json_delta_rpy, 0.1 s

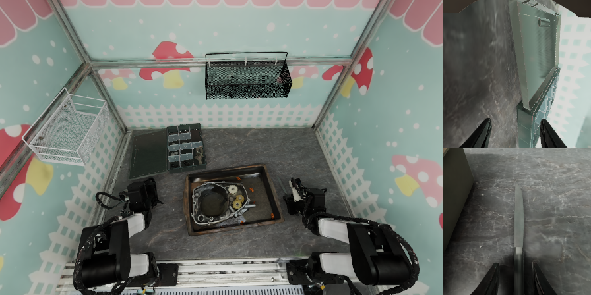R 300 -276 21, 73 20 -66, 25 -97 -1, 34. L 344 355 60, 84 8 -54, 54 2 84, 51. Camera -86 55 886, 62 -2 -79, -1 -100 1

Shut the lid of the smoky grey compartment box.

{"right": {"position": {"x": -1.3, "y": -3.8, "z": 8.4}, "rotation": {"roll": 0.0, "pitch": 0.2, "yaw": 0.1}, "grip": 0.38}, "left": {"position": {"x": 2.8, "y": 0.5, "z": -1.0}, "rotation": {"roll": 0.1, "pitch": -1.0, "yaw": 0.2}, "grip": 0.57}}
